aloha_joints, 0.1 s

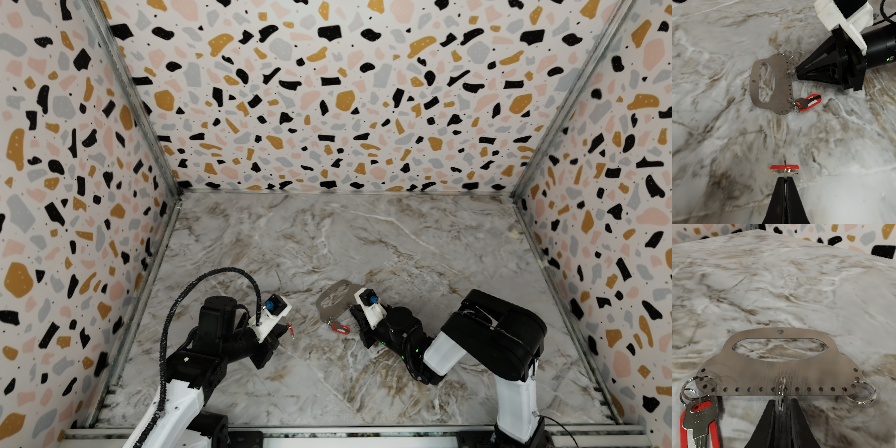R joints 46 116 29 65 4 2, 307 0 20, 69 62 -38, 67 -74 0, 12. L joints -12 43 22 -22 32 25, 214 172 112, 50 -64 -58, -78 -63 2, 2. Camera -115 75 875, 64 -2 -77, -1 -100 2
[-0.209, 0.758, 0.378, -0.378, 0.552, 0.440, 0.02, 0.801, 2.026, 0.507, 1.131, 0.066, 0.029, 0.12]

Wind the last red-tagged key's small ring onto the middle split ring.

[-0.209, 0.758, 0.378, -0.378, 0.552, 0.440, 0.00, 0.803, 1.999, 0.520, 1.018, 0.072, 0.035, 0.11]
